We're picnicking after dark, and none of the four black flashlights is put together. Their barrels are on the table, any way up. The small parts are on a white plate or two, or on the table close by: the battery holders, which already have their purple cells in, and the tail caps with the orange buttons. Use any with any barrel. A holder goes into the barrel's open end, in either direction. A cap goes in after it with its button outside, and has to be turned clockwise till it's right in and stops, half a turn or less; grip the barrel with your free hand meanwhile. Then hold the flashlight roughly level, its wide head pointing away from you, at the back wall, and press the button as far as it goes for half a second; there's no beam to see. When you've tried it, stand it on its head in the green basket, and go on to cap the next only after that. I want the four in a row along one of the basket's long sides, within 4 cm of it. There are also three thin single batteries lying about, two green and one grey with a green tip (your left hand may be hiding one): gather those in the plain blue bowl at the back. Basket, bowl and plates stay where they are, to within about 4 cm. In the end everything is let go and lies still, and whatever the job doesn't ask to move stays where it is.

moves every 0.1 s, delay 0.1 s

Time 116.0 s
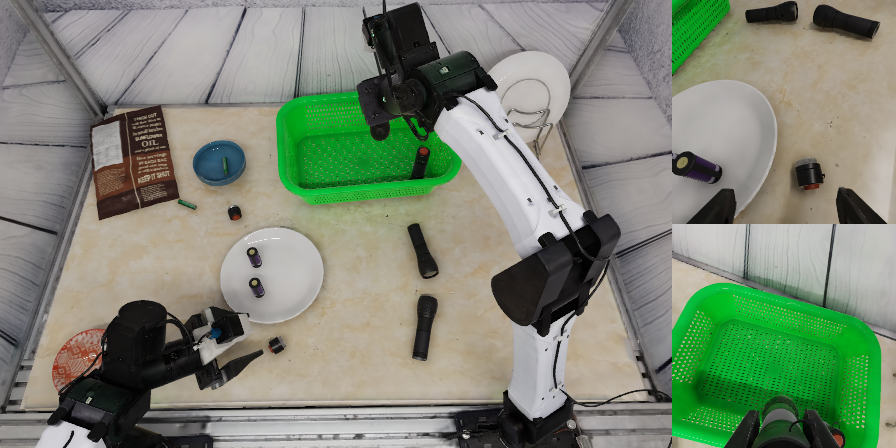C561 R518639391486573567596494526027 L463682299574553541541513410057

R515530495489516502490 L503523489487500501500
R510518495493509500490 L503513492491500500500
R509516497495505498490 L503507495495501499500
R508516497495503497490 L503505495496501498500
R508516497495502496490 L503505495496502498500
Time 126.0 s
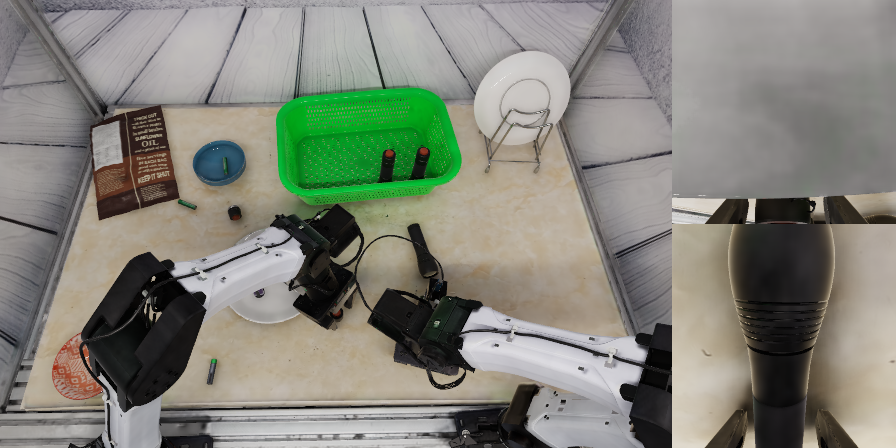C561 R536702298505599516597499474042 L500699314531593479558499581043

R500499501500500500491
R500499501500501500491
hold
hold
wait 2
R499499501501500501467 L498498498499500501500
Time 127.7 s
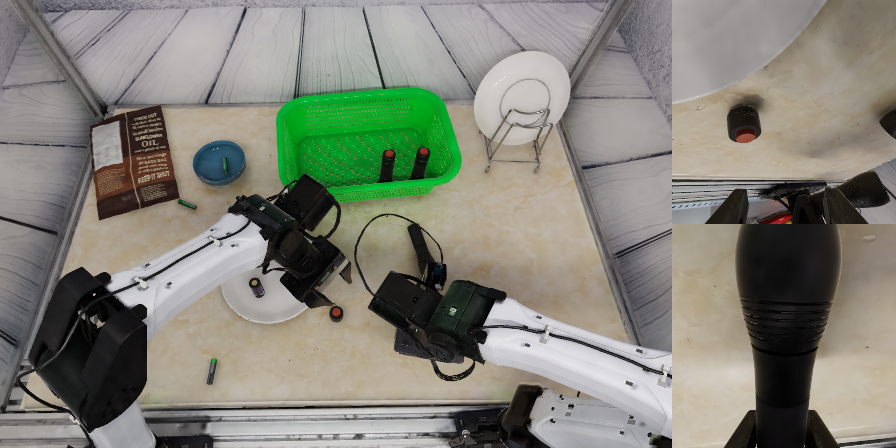C561 R532685300499598520600503491027 L499681321555583490568462562043

R487484504506438487490 L513462522552536460525
R484483508508435485490 L508460517557536462513
R482483511509433485490 L504456514562535462500
R482483513511433483490 L499454506566534464500
R482482514512432482490 L495452500569532466500
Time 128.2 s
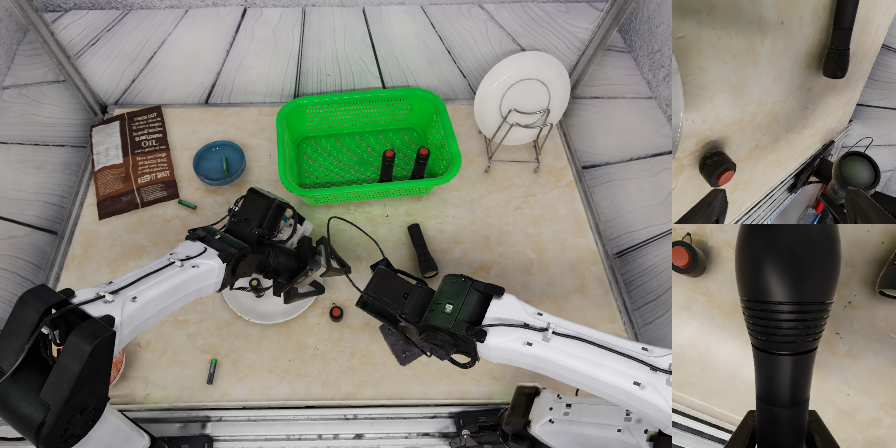C561 R527679302497597525583489554027 L497679324580561500560421513067

R481481516514433481490 L494448495571529469500
R480480518515433480490 L494445493573527471500
R479480521516434479490 L501449493562521477500
R477479524516435478490 L508455494551517481500
R475479527517436476490 L510463495535512486500
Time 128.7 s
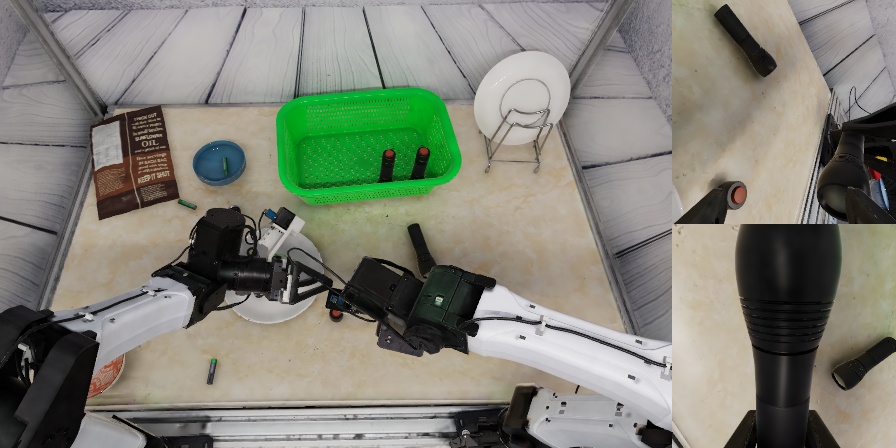C561 R521672309496593536508464593027 L493672321595531505528423443067

R475479530519437474490 L508470495524509490500
R475480534519439471490 L506477495516507493500
R476480537520441469490 L505481494512505494500
R477482540519445468490 L504482495511504495500
R479483541519449467490 L503483495510504495500
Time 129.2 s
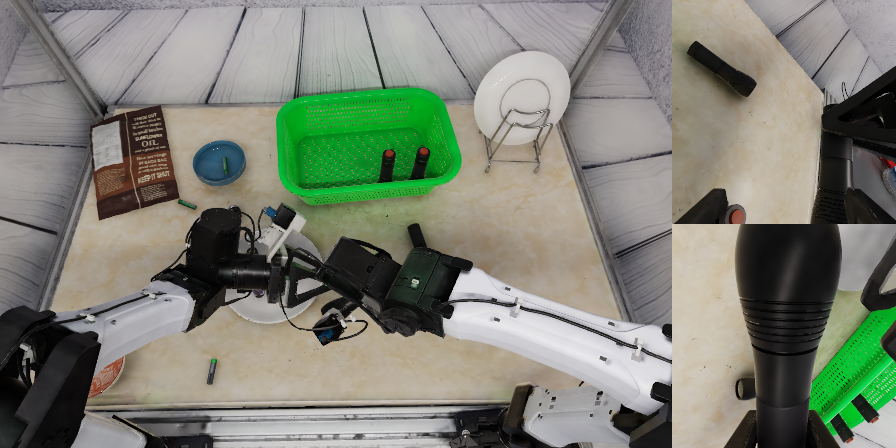C561 R513666320496586550433460563027 L495668321596526504522430433067

R485487534515462474490 L503484495509504496500
R488490526511473481490 L502484495509504496500
R493492516507483489490 L502485496508503496500
R494493510505490494490 L501487497507502497500
R496495507503495498490 L501492499504501498500
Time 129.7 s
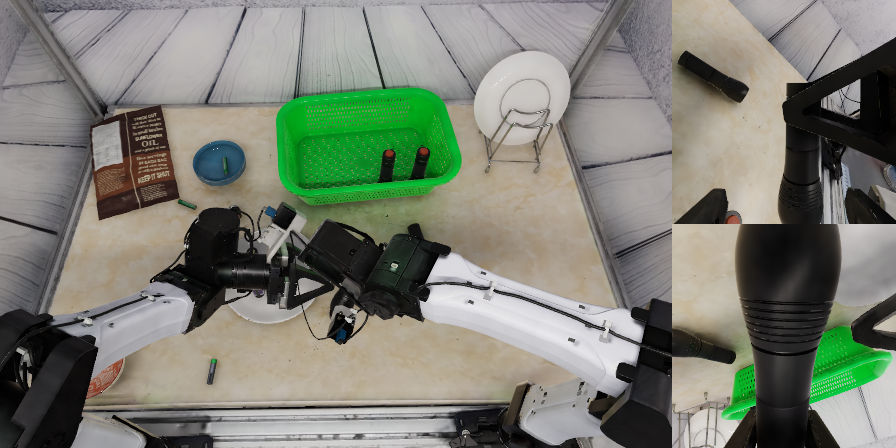C561 R510664328498581558409475532027 L495665320597523503518433428067

R496495506503497500490 L501497500
R496496506
R496496505
R497497504
R498498503 L499502500
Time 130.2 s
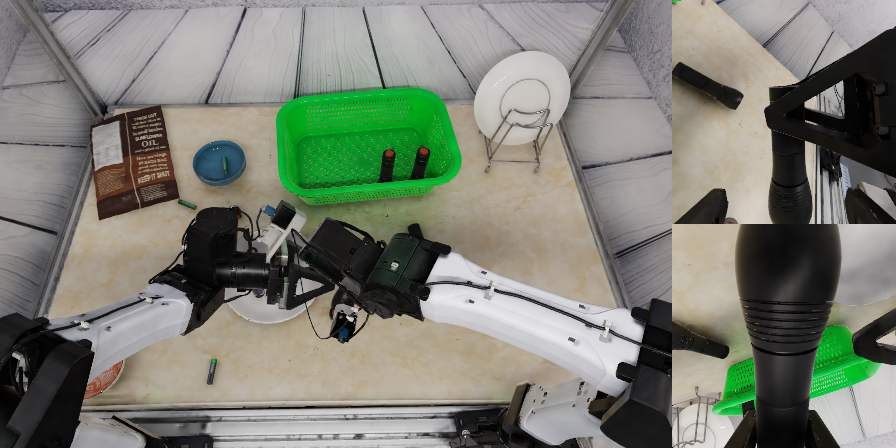C561 R509663329497580559408475529027 L495664320598521503517435426067

R499498502 L499502500
L500502500
hold
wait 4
L508497502502502496500
L516493502504505493500
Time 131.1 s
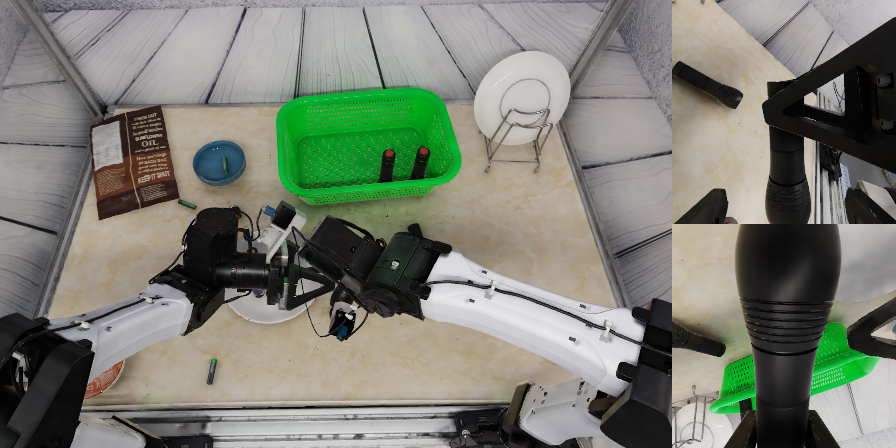C561 R508663330496580560408474529027 L496663320598521503516435426067

L525497502502507491500
L530500501499509490500
L526502502495507492500
L520501503494505495500
L511496504496503496489
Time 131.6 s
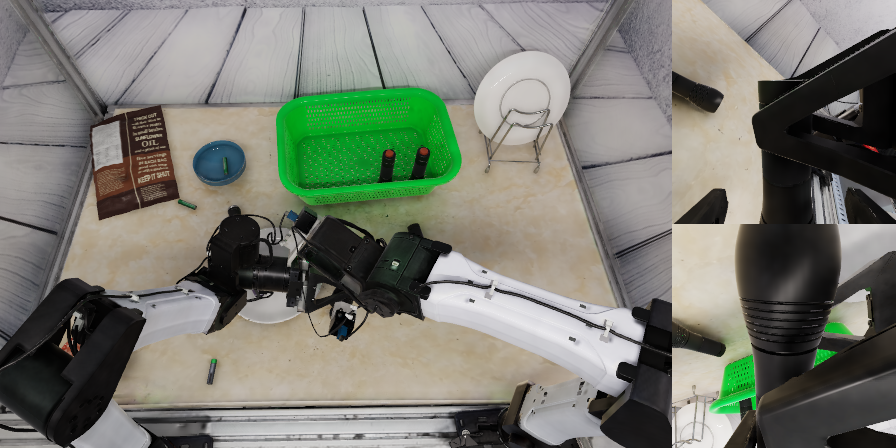C561 R508663330496580560408474529027 L504668319599515494506430429067

L506494504499502497490
L504495504500501498483
L503496504501501498488
L503497504501501499494
L503497504
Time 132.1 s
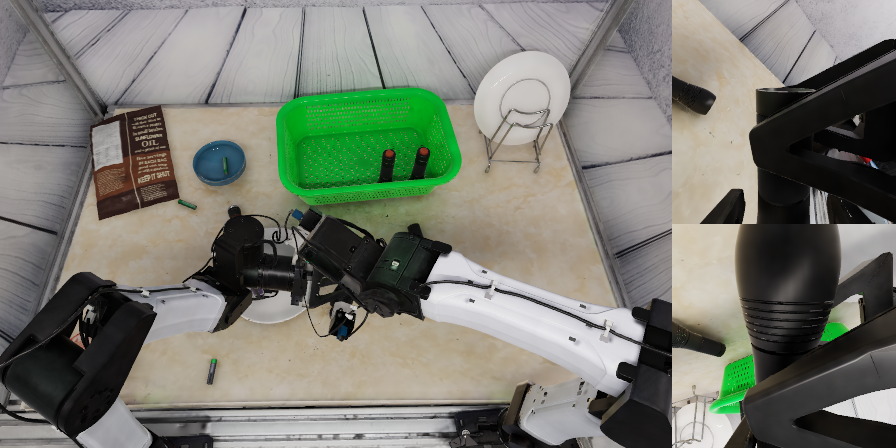C561 R508663330496580560408474529027 L506667319599513493504427432047

L502499504
L501501502
L500501501500500500489
L500500500501500500489
L500500500501500500493
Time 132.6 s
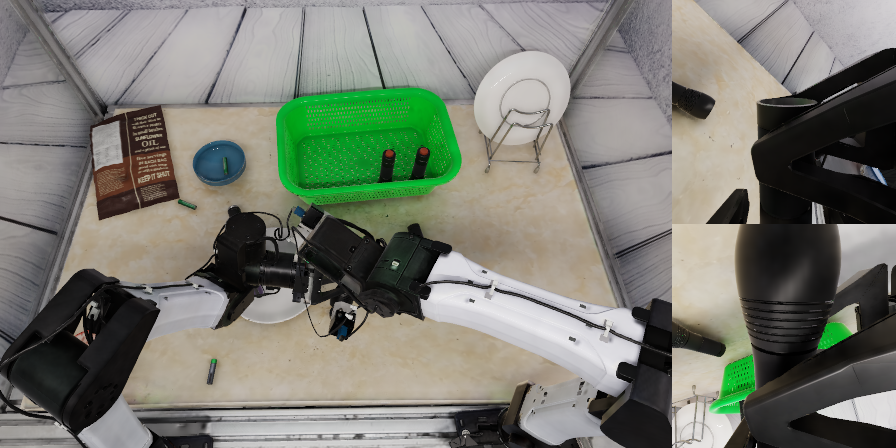C561 R508663330496580560408474529027 L506666319599512492503428431039

hold
hold
hold
L500500500501500500465
L500500500500500500465
L500500500500500500475
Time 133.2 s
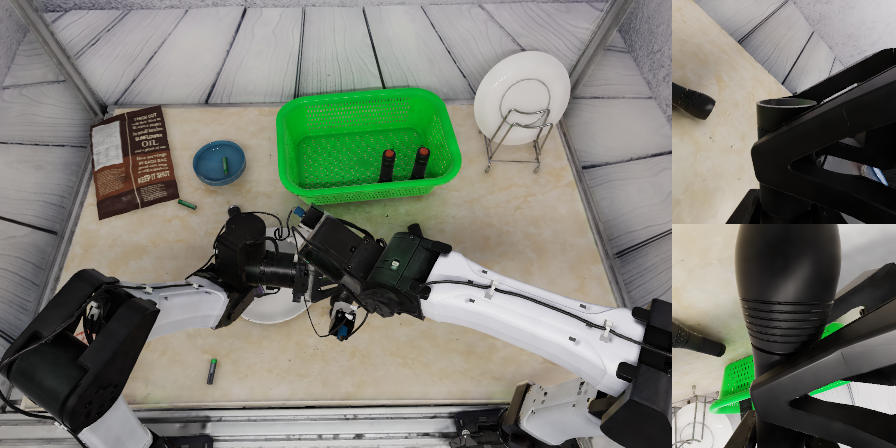C561 R508663330496580560408474529027 L506666320599512492503428431026

L500500500500500500474
L500500500500500500474
R500500500500500499523
R500501500500501499523
R500501500500500500520
R501504499
R502505498
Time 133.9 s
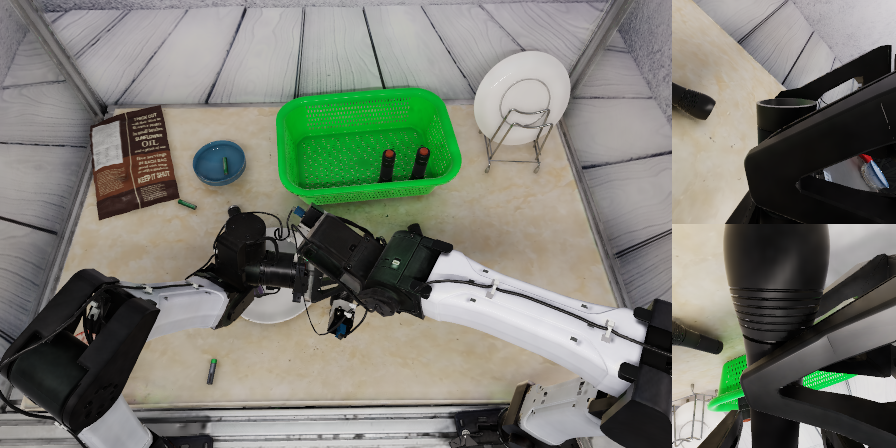C561 R508661330495579561408473528048 L506666320599512492503428431026

R502505498
R507501491497500496500
R513498485496501493500
R511487480497501495500 L497496507502498499490
R504474479500500499500 L495493514504496499490
R495475487501500498500 L486482535512491498490
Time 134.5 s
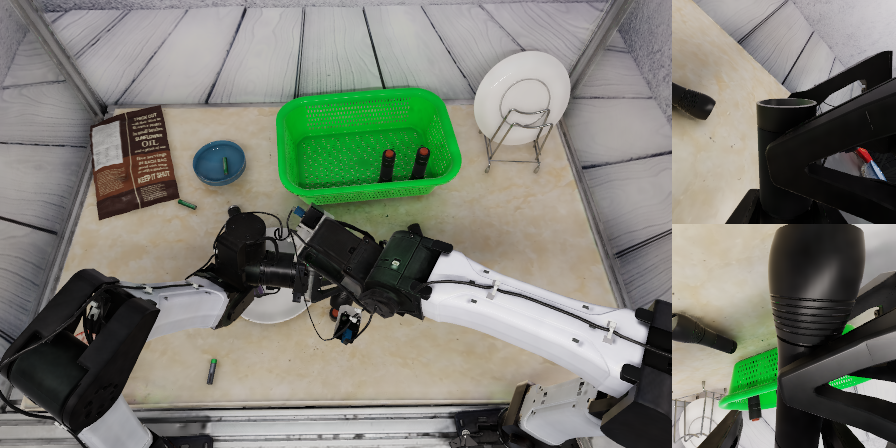C561 R510660326500581558407479530048 L506666320599512492503428430026

R493480495501501495500 L477471554519486497490
R483500502498499485500 L466460568526481497490
R473520503495497476500 L461454569530478498490
R457538494493492474500 L458447562532479499490
R449545485493489476500 L457439556535479500490
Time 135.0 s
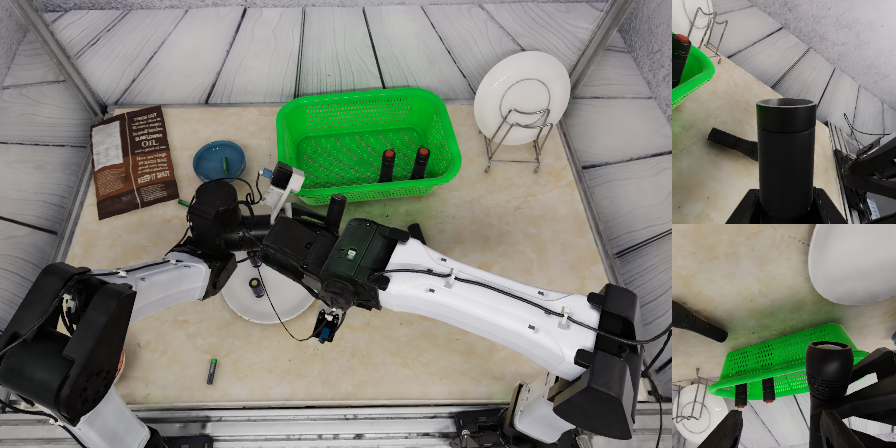C561 R500659328508581557405490528048 L496656341599508513515447417026

R442541477496488483500 L457425546538481500490
R437537475498488488500 L457415538540481500490
R434527480502489496500 L462407525540484501490
R432520486505491502500 L465403515539485501490
R445513497506495505500 L472401502537488502490
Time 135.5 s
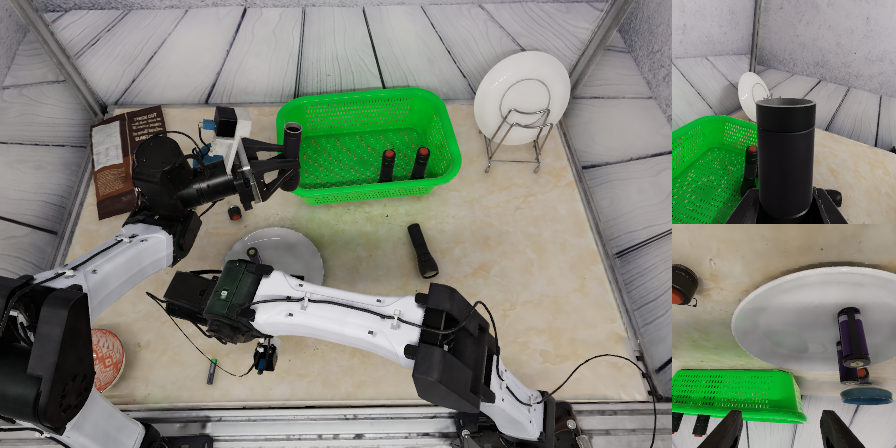C561 R469677320510582557401504511048 L480628359593495536535491407026

R456509506507497507500 L476400493536489501490
R480509508505499503500 L481404483532491501490
R494508507503499499500 L484408477530492501490
R500506504 L487428478522493501490
R501505502501499497500 L490446482516494500490
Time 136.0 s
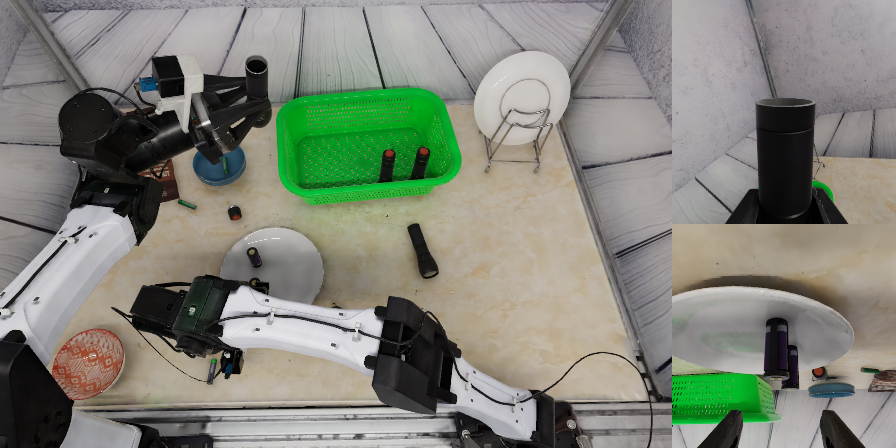C561 R459680322504579561400498509048 L475597355591481537541527413026

R501506501500499497500 L492470490508495500490
R501506500500499497500 L493484497503495499490
R501506500500499497500 L493490499501496499490
R501506500500499497500 L493489499501496498490
R501505500500499497500 L493488498501496498490
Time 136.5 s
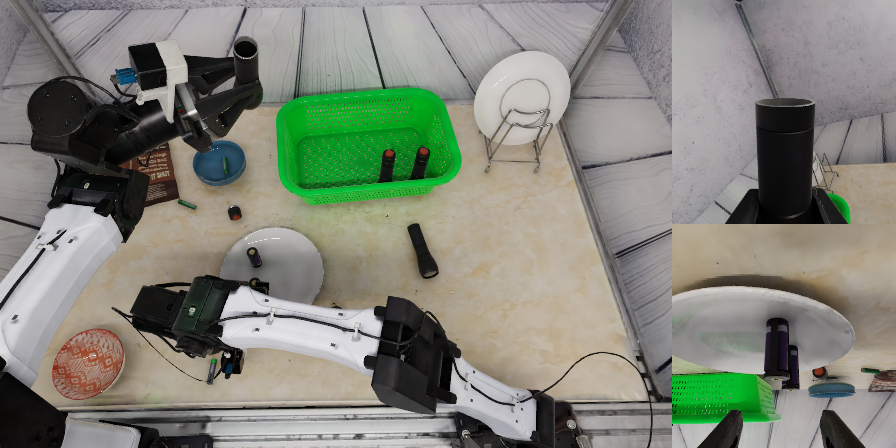C561 R459680322504579561400498509048 L475589352591479536541536416027

R500502500 L493488498501496498490
L493488498501496498490
R500497500 L495489497502497498490
R501498500 L497492497
L499496499
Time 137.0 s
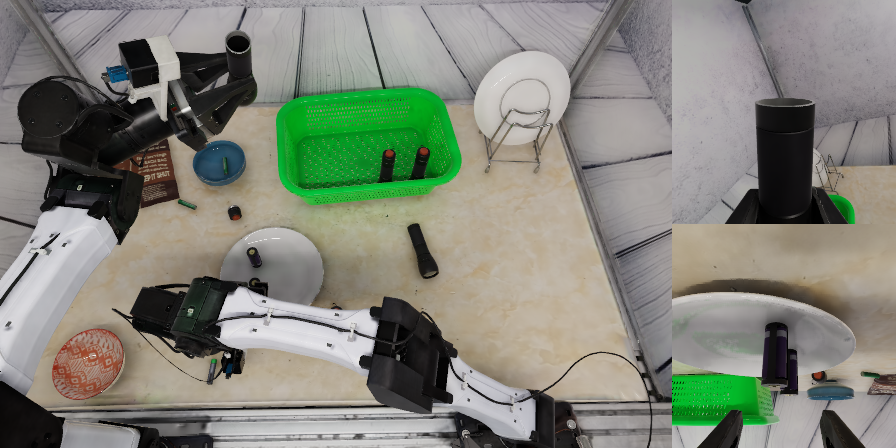C561 R458681322505579561400500508048 L473586352589477539545536418027

hold
hold
hold
hold
hold
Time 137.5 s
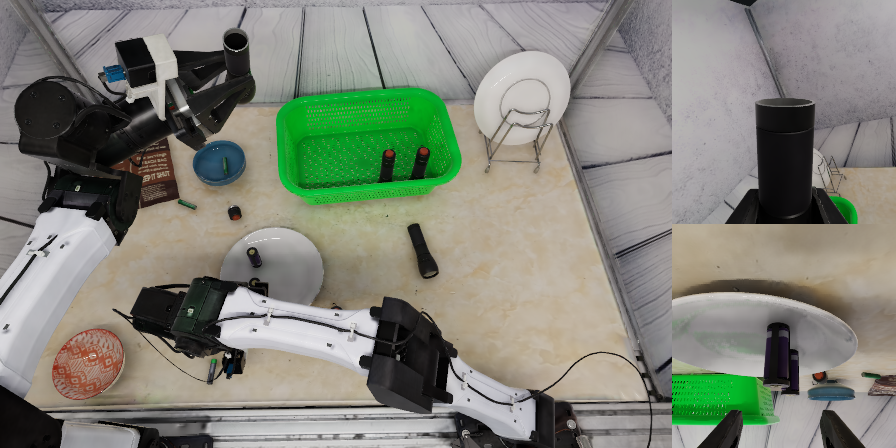C561 R459681322505579561400500508048 L473586352589477539545536419027

hold
hold
hold
hold
hold
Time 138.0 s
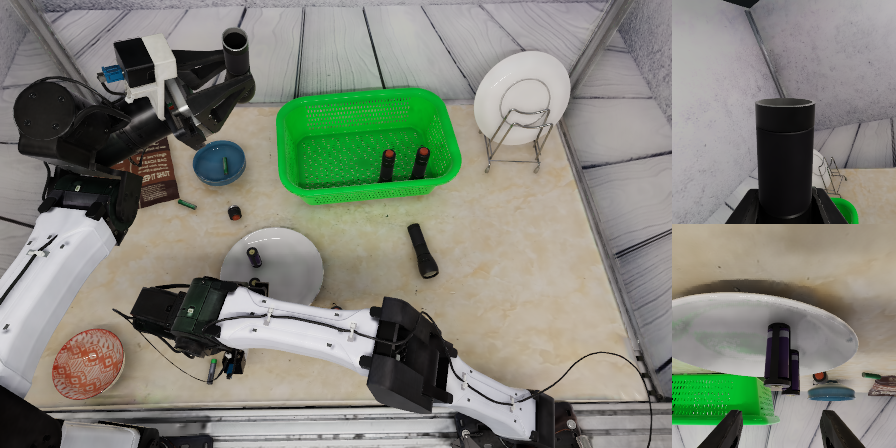C561 R459681322505579561400501508048 L473586351589476539545537419027

R495507508501500504500
R491514516502501507500
R497524520501501505500
R503527523501501502500
R506522517500501500500
R505515511500500500500
R501508505500499501491
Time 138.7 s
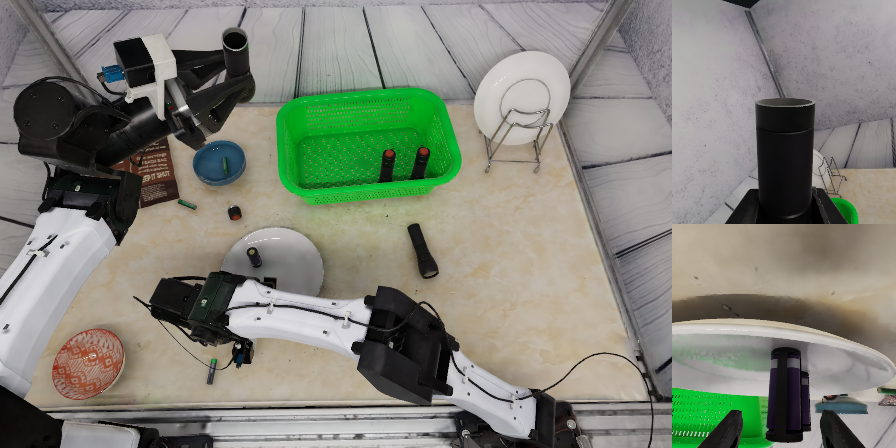C561 R461690328507579561400501510048 L473586351589476539545537419027

R500506502500499500491
R499502502500500501490
R499500502500500501494
R499500502
R499501502
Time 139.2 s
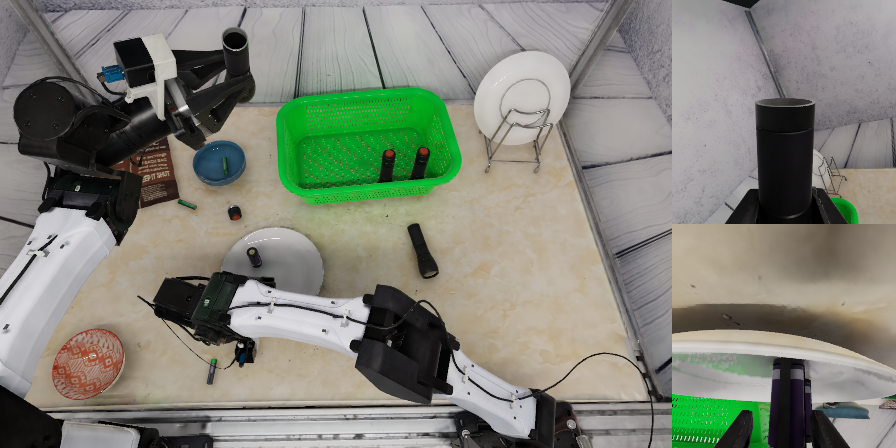C561 R461692328507579561400502509035 L473586351589476539545537419027

R499501502
hold
R500501501500500501495
R501501500499500500495
hold
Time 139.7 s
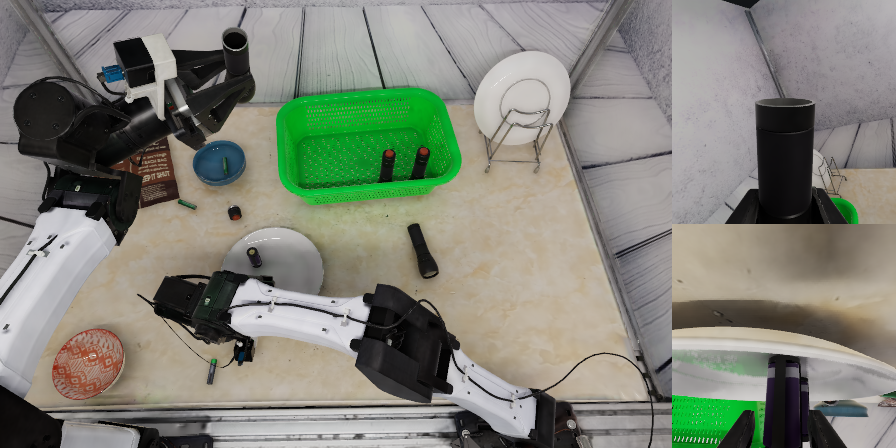C561 R461692329506578562400501509030 L473586351589476539545537419027

hold
hold
hold
R500500499499500500470
R500500499500500500470
R500499499500500501481
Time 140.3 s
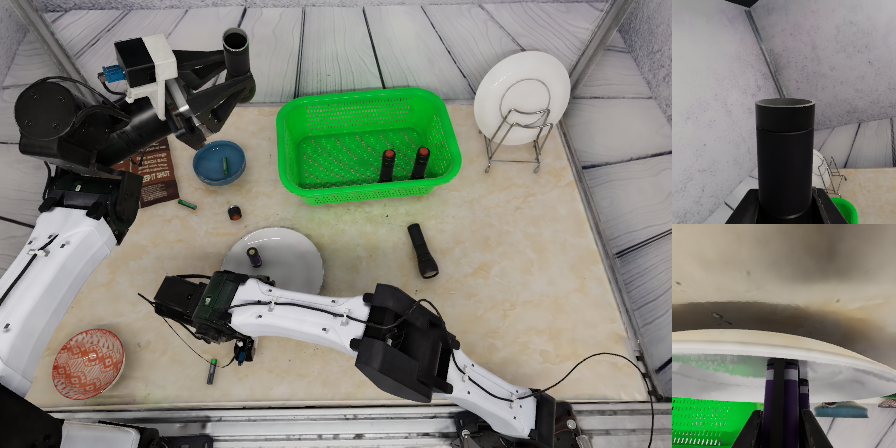C561 R461692329506579562400500509021 L473586352589476539545536419027

R500499499500500501481
R500499499500500500481
R506490498499500497490 L500501500
R511481496498500495490 L500503501499500501490
R511460498499500497490 L502520503494502503490
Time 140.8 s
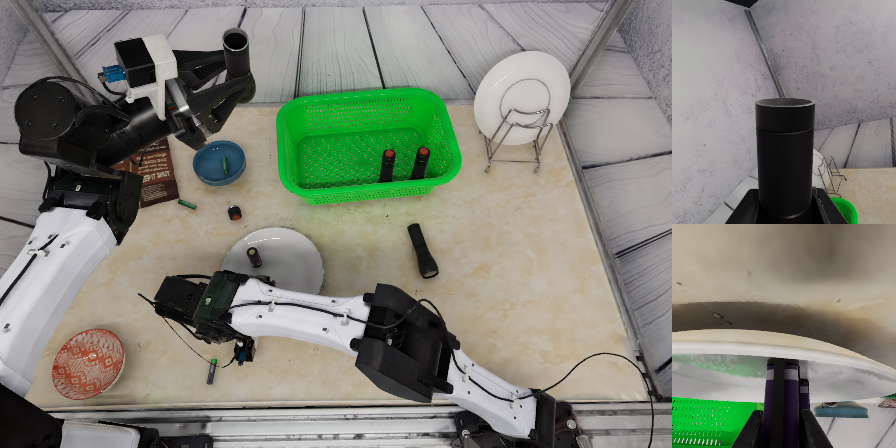C561 R462692329508579561400503509021 L473586352589476539545536419027

R507439501500501501490 L504538506490504505490
R515432510500503504490 L507565509483506507490
R528432518498505505490 L509588512478508509490
R548434520494506505490 L513600510475508509490
R558433518492507507490 L517601506476508509490
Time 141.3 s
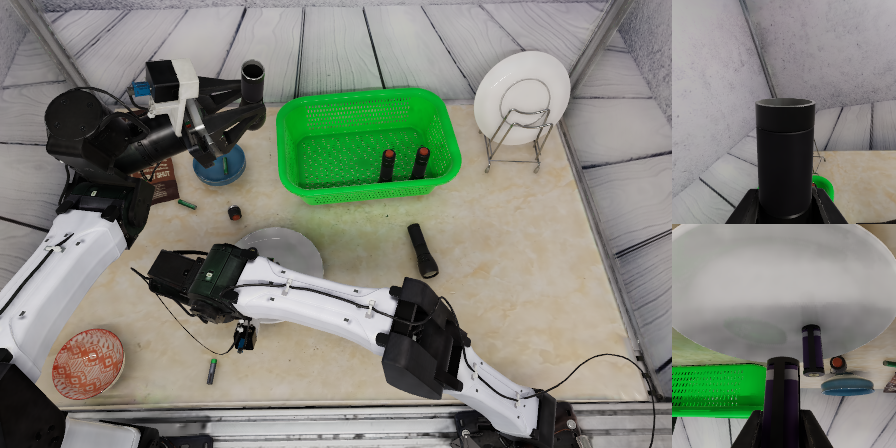C561 R468672333507581558401499514021 L475607355593490536537523410027

R558428509491506512490 L525594497479507509490
R554424499490505516490 L532588490482508509490
R549425491490504521490 L543579478486510508490
R548428486490504524490 L548574470488511508490
R555437484489506525490 L551561456492514507490
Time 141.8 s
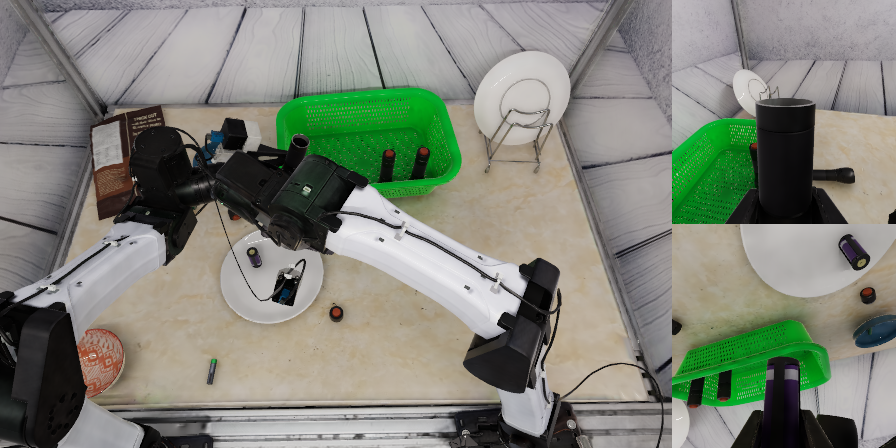C561 R491642337494587549406479525021 L487641351596508526526501403027

R559445484487508525490 L551549446494517506490
R555468486485509521490 L542532446497517503490
R546486489484509517490 L532522451498516501490
R523508492485505509490 L517513468500511500490
R503517497488502504490 L508507480501507500490
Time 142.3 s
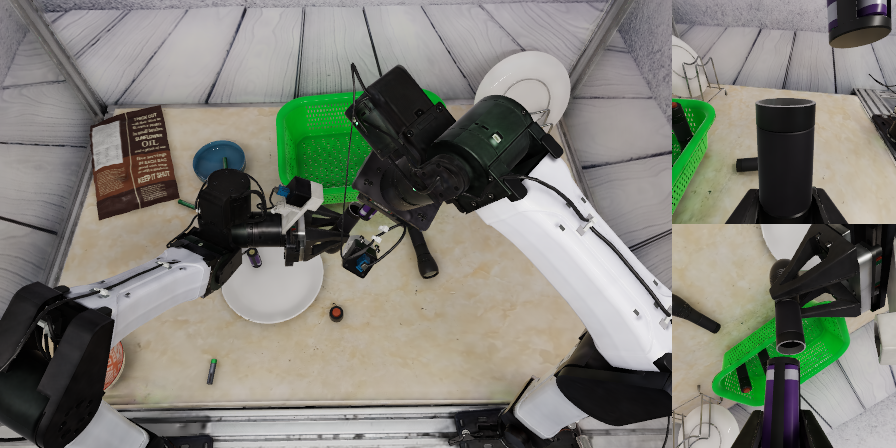C561 R515627334479589541417462541021 L503653334599515507508494400027

R492514499492500502490 L503504488502504499490
R490510500495499502490 L501504490502504500490
R491507501496500501490 L501504490502504500490
R493504500 L501503491501504500490
R493503501 L501503491501503500490
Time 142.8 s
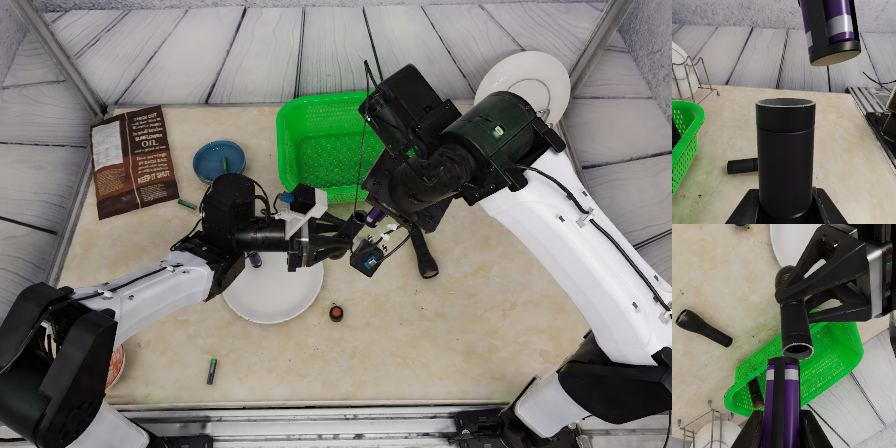C561 R515631334479592534418465545021 L504654332599515505506495400027

R493502501 L501503491500503500490
R494500501 L501503491500503500490
R495499501 L501501493
R496498502 L501499496
R497498501 L500498498
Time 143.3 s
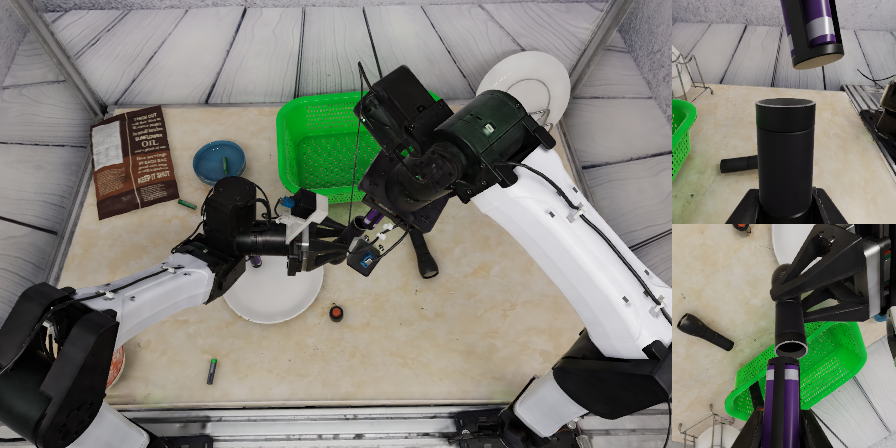C561 R515632334479592532418465546021 L504655330599515502503495400027

R498499501
hold
L500498500
L500498500
L500498500
L500498500
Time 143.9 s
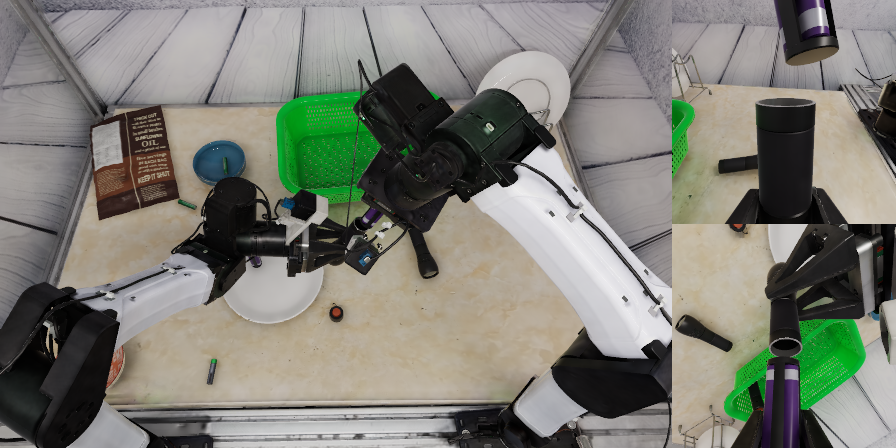C561 R514632334478592532419464546021 L504655330599515502503495400027

hold
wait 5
R499503501
R498507502499499499490
R496512504498499497490
R495518505496499496490
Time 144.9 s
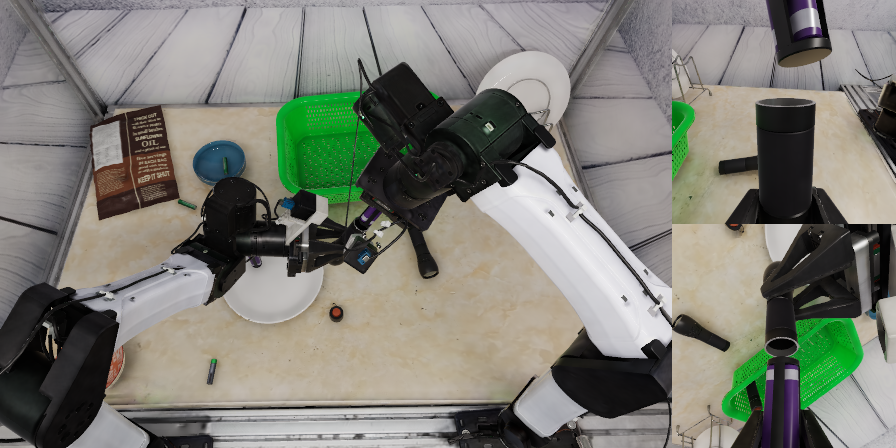C561 R514632335478592533419464546021 L504655330599515502503495400027

R497518508498500496490
R499514510501501497490
R504507509507503494490
R506503509513505492490
R504500505517507491490
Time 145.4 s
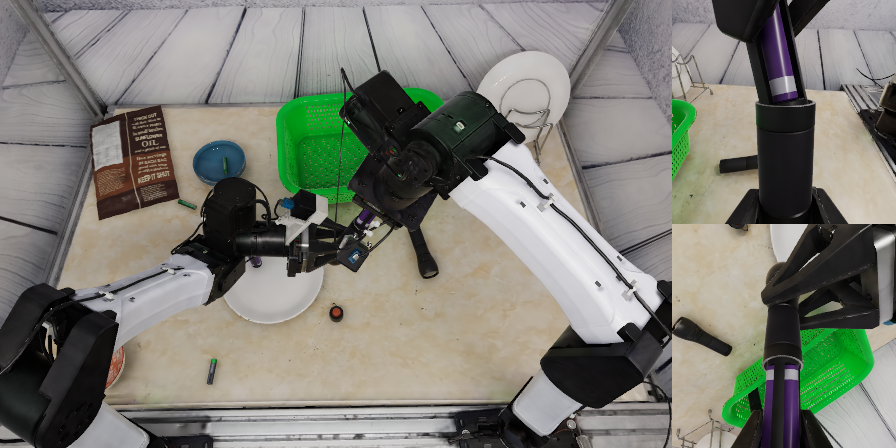C561 R512638337483593532417469546021 L504655330599515503504494400027

R505497503520509491490 L501498499
R500499500517509493490 L501496499
R496501497513508496490 L501496500
R497503498509506498490 L501497500
R497504498506504500490 L501498501
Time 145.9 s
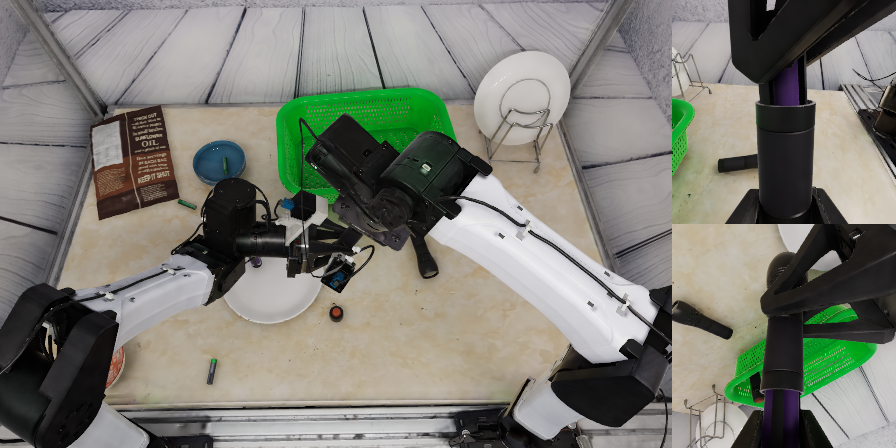C561 R510641334495589546416471546021 L504655330599515502503495400027

R499501500504503502490 L500499502
R500498499503502502490 L500499502
R500498499502501502490 L500498502
R500498499 L500498502
R500498500 L500498502
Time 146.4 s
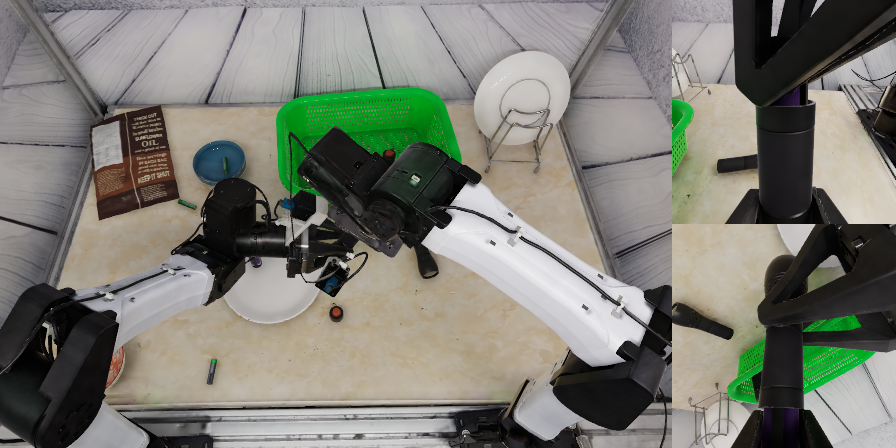C561 R509642334496588548417470547021 L504655330599515502503494400027

R500498500 L500498502
R500498500 L500498502
R500498499 L500498501
L500499501
hold
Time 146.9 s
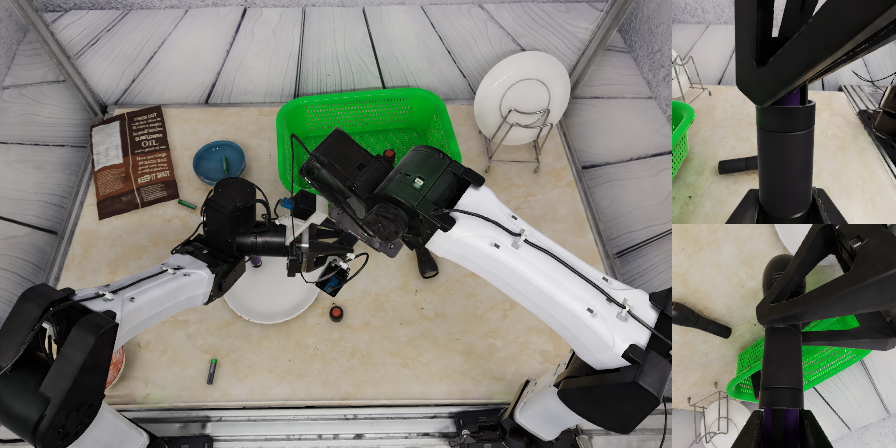C561 R509641334495587549418468547021 L504655330599515502503495400027

hold
hold
R500500499500500500519
R500500499500500500519
R500500500500500500516
R503501499
